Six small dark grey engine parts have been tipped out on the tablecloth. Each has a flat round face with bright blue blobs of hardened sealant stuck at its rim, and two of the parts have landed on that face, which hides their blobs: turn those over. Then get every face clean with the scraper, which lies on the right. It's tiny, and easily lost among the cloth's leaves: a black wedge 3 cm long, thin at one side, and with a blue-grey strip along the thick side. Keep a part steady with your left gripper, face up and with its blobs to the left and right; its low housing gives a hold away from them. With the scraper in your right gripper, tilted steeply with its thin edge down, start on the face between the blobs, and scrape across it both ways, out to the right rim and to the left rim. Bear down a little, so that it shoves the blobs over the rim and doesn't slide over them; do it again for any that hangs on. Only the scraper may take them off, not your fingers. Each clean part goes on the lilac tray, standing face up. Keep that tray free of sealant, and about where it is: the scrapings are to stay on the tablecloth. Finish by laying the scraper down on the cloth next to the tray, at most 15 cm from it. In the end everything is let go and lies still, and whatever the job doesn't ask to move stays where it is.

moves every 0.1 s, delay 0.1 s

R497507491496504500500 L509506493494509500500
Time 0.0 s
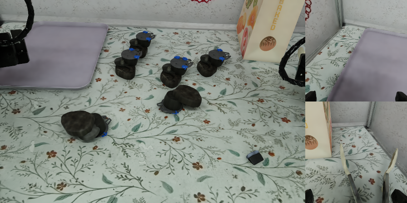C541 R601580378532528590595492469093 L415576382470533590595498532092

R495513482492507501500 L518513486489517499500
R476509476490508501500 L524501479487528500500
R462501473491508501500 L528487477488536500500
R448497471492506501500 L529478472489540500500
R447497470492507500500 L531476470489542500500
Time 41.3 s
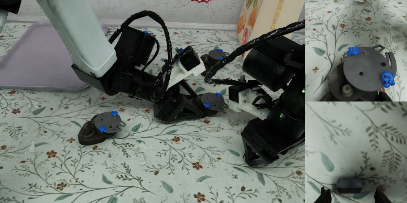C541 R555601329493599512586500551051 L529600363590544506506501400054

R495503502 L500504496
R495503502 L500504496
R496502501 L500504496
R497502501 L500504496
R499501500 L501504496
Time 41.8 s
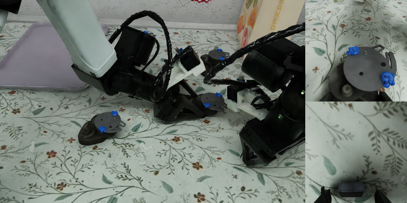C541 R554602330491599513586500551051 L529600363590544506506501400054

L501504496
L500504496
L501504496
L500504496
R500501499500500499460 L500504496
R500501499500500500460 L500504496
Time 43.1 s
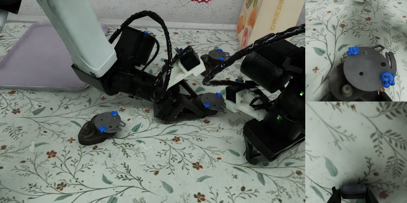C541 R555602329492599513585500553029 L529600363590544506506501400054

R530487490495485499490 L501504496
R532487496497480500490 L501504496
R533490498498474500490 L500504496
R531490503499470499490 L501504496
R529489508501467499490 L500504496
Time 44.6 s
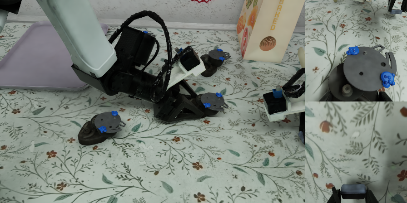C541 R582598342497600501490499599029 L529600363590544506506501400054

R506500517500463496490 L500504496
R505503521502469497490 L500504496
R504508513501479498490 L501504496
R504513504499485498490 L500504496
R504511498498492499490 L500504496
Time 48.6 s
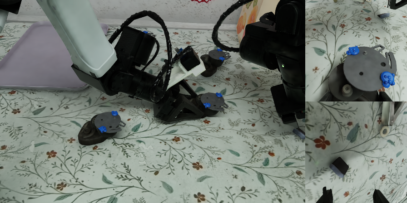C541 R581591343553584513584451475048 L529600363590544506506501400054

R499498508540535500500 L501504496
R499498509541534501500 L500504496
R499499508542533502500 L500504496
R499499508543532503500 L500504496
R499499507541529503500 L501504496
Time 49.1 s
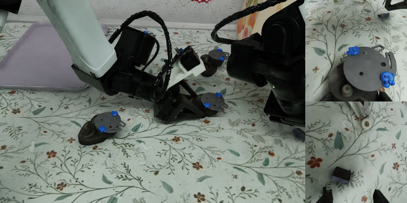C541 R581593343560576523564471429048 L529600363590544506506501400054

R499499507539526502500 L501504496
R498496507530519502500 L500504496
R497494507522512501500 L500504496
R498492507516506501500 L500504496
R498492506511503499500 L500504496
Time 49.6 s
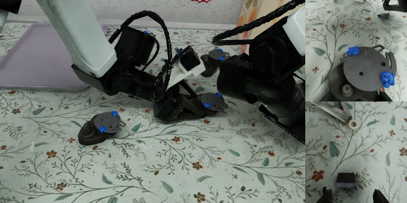C541 R580594343565570530546494412048 L529600363590544506506501400054

R499493506508501499500 L500504496
R500494505507500498500 L501504496
R500494505506500498500 L500504496
R500494505506499498500 L500504496
R500495505505499498500 L500504496
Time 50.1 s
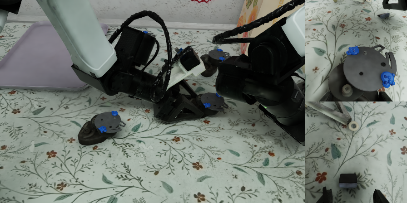C541 R580593344565569532545498411048 L529600363590544506506501400054

R500496503503499499500 L501504496
R500497502 L500504496
L500504496
L500504496
L501504496
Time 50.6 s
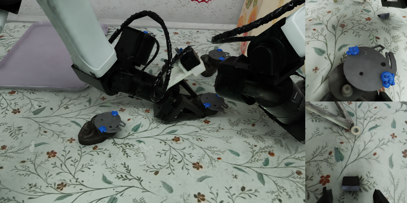C541 R580593344566567534546500411048 L529600363590543506506501400054

L501504496
L500504496
L500504496
L501504496
L501504496
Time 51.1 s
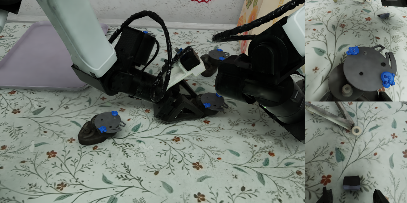C541 R580592345566567534546500411048 L529600363590543506506501400054

L500504496
R500506504501499500500 L500504496
R500512508502499499500 L500504496
R503521510502499498500 L501504496
R506528511502499496500 L500504496
R508525506501500497495 L500504496
R507518503500502498495 L500504496
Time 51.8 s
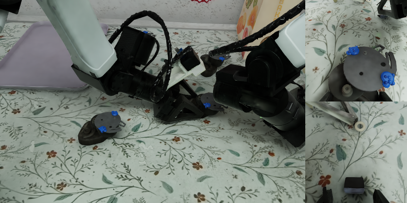C541 R581599346567565536547500412046 L529600363590543506506501400054

R504509504 L500504496
R503506503 L500504496
R503504502 L500504496
R503503502 L500504496
R504503501 L500504496
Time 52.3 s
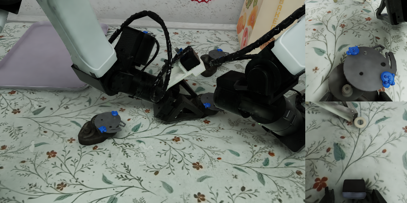C541 R581601346566565536547502412043 L529600363590543506506501400054

R504503501 L500504496
R503502501 L500504496
L500504497
L500504497
L500503497
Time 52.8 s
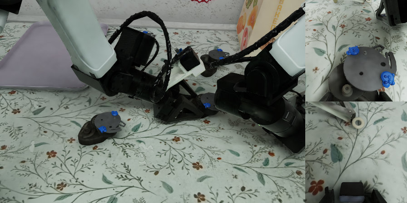C541 R582602346568565535546500411043 L529600363590543506506502400054

L500504497
L500504497
L500503497
L500503497
L500503497
L500503497
R500500500500500500460 L500503497
R501500499499500499460 L500503497
R499492497497500501472 L500503497
R496483496495500503472 L500503497
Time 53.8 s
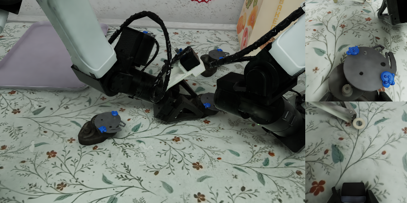C541 R582602347568564535546500411029 L529600363590543506506502400054

R488479495490500511472 L500503497
R481477494487500519490 L500503497
R473482493483500527490 L500503497
R468487492480499532490 L500503497
R464489493479499535490 L500503497
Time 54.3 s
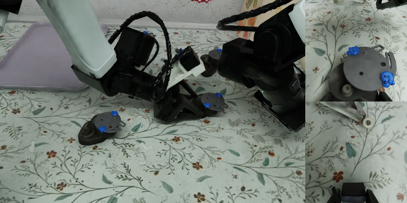C541 R576593350556577531545503411029 L529600363590543506506502400054

R461488493479498537490 L500503497
R458490493478498537490 L500503497
R457492492478498537490 L500503497
R455490493479498538490 L500503497
R454488494479499538490 L500503497
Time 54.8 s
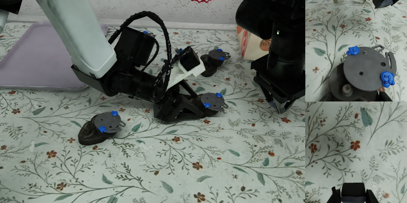C541 R566588353520597513541503409029 L529600363590543506506502400054

R453485496480499539490 L500503497
R451481498482499540490 L500503497
R452478498483499541490 L500503497
R452476499483500541490 L500503497
R454477502485500539490 L500503497
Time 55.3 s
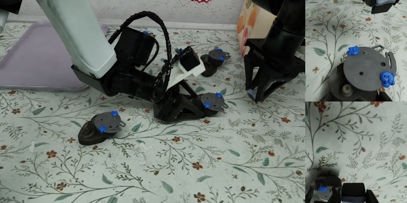C541 R553583357477597493537502407029 L529600363590543506506502400054

R455479504487500537490 L500503497
R458486507491500533490 L500503497
R461491511496500530490 L500503497
R467501506496500523490 L500503497
R472509500496501518490 L500503497
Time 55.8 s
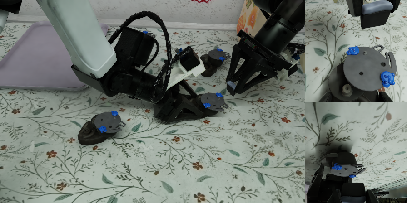C541 R543583360450585484535502406029 L529600363590543506506502400054

R480510496497500512490 L500503497
R486508493498499508490 L500503497
R488501496499499508490 L500503497
R488497497499500508490 L500503497
R488496496499500508490 L500503497
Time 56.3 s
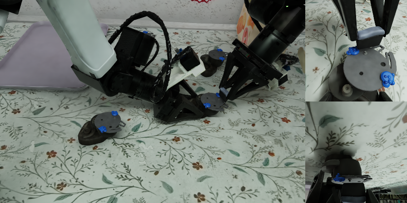C541 R542587360448583483535502406029 L529600363590543506506502400054

R488496495498500507490 L500503497
R488495495498499507490 L500503497
R488495495498499507490 L500503497
R489495495498499507490 L500503497
R490496496498500506490 L500503497
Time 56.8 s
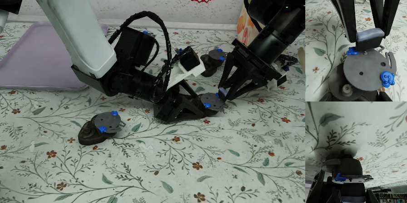C541 R541587360446582482535503406029 L529600363590543506506502400054

R493497497499500505490 L500503497
R496497499 L500503497
R498498500 L500503497
L500503497
L500503497
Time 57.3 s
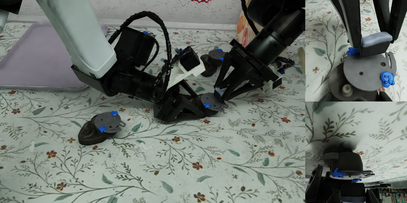C541 R539586359442579481535503406029 L529600363590543506506502400054

L500503497
L500503497
R497500501498499503490 L500503497
R493500502495499507490 L500503497
R494507501495499507490 L500503497
R497512500496499507490 L500503497
R498505497499500504490 L497510496496499503490
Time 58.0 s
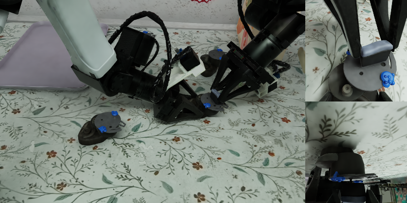C541 R537588359438575477535501406029 L529600363590543506506502400054

R498499494500501501490 L495516494494498505490
R495499487498500500490 L493520494493498506490
R493499480496499499490 L492523493492497507490
R494501473491498499490 L489529492491496509490
R497502469487498498490 L486536490489495512490
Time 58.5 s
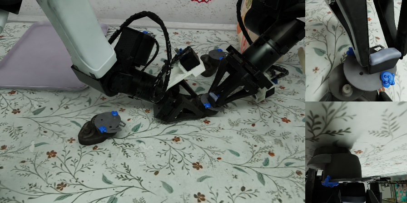C541 R536589357436574478534501406029 L529600363590543506506502400054

R494502460480497499490 L482543489487493514490
R491501449474497500490 L478550488485492517490
R488498442471497502490 L476554487484491518490
R486494436467496503490 L473559486483491520490
R486492439468497504490 L472560487484490521490
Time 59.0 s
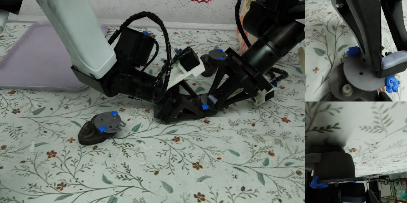C541 R532589347436568465538488408029 L529600363590543507506502400054

R493488467479501503490 L471561487484490521490
R499490483486502502490 L482537498490492514490
R500493487490502501490 L493513508497493507490
R505486515506503499490 L499500509500496503490
R509478541521504497490 L504487509503499499490
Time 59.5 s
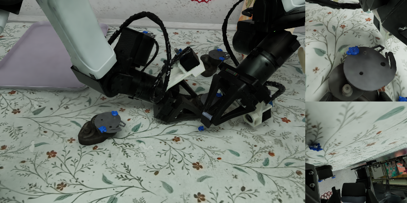C541 R530587340434561456539477411029 L529600363590543507506502400054

R518485562533504483490 L506483506503501497490
R527495577541505470490 L508478505504502496490
R526511557530503464490 L508479505504502496490
R523522535517502463490 L508479505504502496490
R514521520510502472490 L508479505504502496490
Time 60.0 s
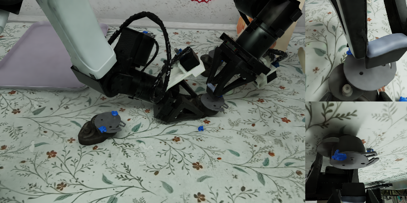C541 R535584359449584482534501406029 L529600363590543507506502400054

R508520515508501481490 L508479505504502496490
R515514510505502482490 L502497500499500501490
R521510507504502481490 L495515494494499505490
R524508510505502480490 L492522491491498507490
R527509514506502479490 L490527488489498509490
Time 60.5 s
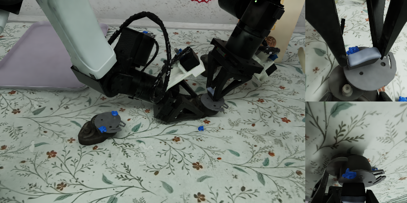C541 R536588362468594488535500406029 L529600363590543507506502400054

R529510521508503481490 L486534484486498511490
R530510528511503483490 L483541480484497513490
R536511532513504481490 L479549475481497516490
R543512536514504479490 L474557470478496519490
R549511541516505477490 L471562467476496520490
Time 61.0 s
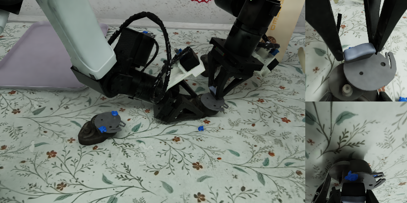C541 R537588363473596490535500407029 L529600363590542507507502400054

R554510544518505475490 L468567463474496522490
R553510543517506475490 L466569461473497523490
R557509546518507474490 L465571460472497524490
R557509546518507474490 L476549471479498517490
R558509547519507473490 L487529481485500511490
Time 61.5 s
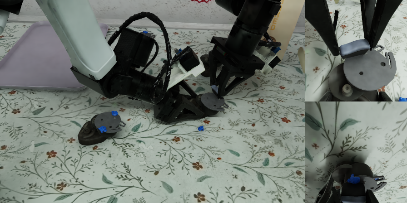C541 R538588364475597492536501407029 L529600363590542507508501400054

R553495535514503479490 L494512489492501506490
R544481520508499487490 L501497497499503501490
R525479505498498500490 L504474502505504497490
R507480492491497511490 L506451506511506492490
R502485491492498511490 L495449499505505496490
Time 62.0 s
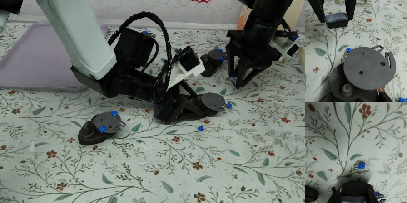C541 R549586370482598496534503406029 L529599363590543507507501400054

R503490494495498507490 L484447491500505499490
R502492498498498502490 L483450495500503499490
R502493500 L487453504503501496490
R504494502 L496454512508501492490
R505495502 L499454515510501490490
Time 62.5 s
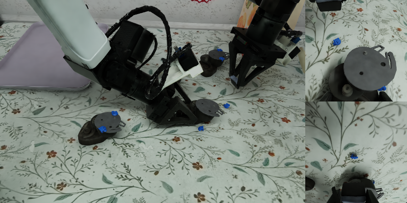C541 R549584368476597491534500406029 L525599357585552501507491401054

R505496502 L499454516510501490490
R504497502 L499454516510501490490
R504499502 L499454516510501490490
R503499501 L499454516510501490490
R502500501 L501454516511501490490
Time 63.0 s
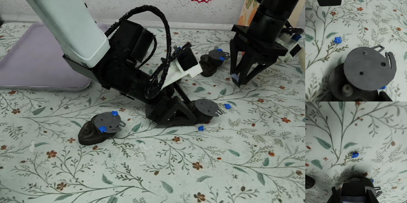C541 R549583368476597491535500406029 L524599357585553501507490401054

R502500501 L505455514512502489490
L509459510512504489490
L511468505510505491490
L510478503508504492490
L508486504506503495490
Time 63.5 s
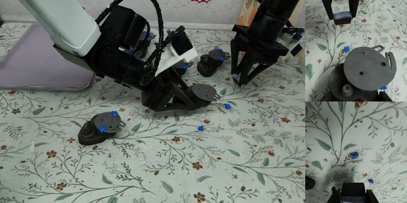C541 R550583368477597491535500406029 L523591360588548504507495400054

L506490504505501497490
L505493504503500498490
L504495504
L503496504
L502497503
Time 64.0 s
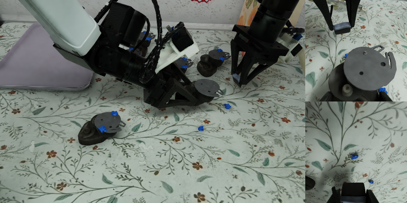C541 R550583368477597491535500406029 L524588361589545505506499400054

L501499502
hold
hold
hold
hold
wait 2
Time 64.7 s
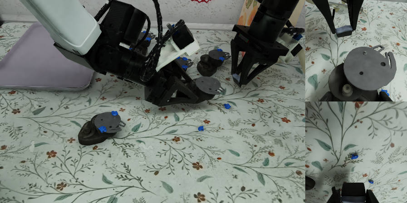C541 R550583368477597491535500406029 L524587361590544505506499400054

hold
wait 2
L493497506498495501490
L487492510496491502490
L475481523497484502490
L462472535498479501490
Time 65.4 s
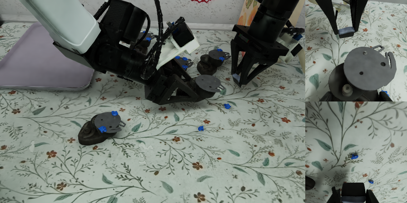C541 R550583368477597491535500406029 L524584362590544508510497401054

L449470555502474499490
L443473568505471498490
L439496570501470500490
L439510569499470501490
L439513568499471500490
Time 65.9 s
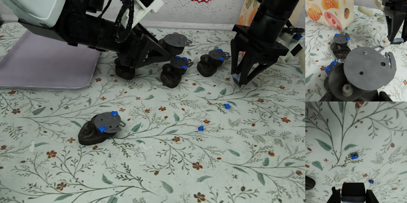C541 R550583368477597492535500406029 L505574383584540535539500408054

L438515568499471500490
L436514567499471500490
L434510567500470500490
L434505568502470500490
L433504569502469500490
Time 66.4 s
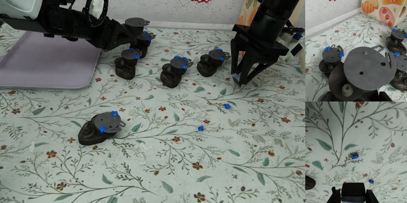C541 R550583368477597492535500406029 L480577408566542562570496429054

L432509566500469501490
L431514563497468501490
L428513563498467501490
L426511563499466501490
L436513556504467500490
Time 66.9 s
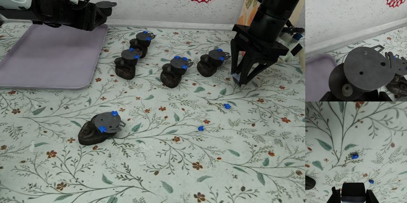C541 R550583368477597492535500406029 L458577433543542580589494456054

L447515549508467500490
L467536528506472500490
L480551513504477501490
L489538505503486502490
L495521501504492504490
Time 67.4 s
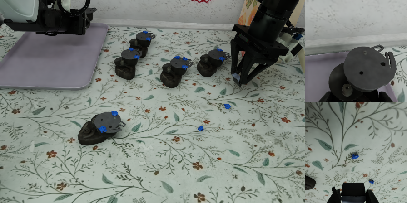C541 R550583368477597492535500406029 L446593442521544587598493480054

L494503503506495504490
L492492507508494504490
L490491507508494504490
L490492507508494504490
L490492507508494504490
L490492507508494504490
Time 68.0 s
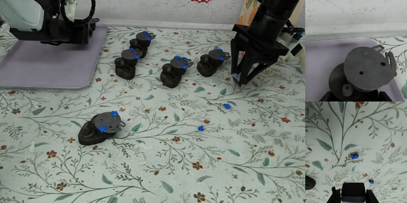C541 R550583368477597492535500406029 L447595441521546586598493480054

L490493506508494504490
L492495505506495503490
L495497503505497502490
L498498503504499502490
L500496503504500501490
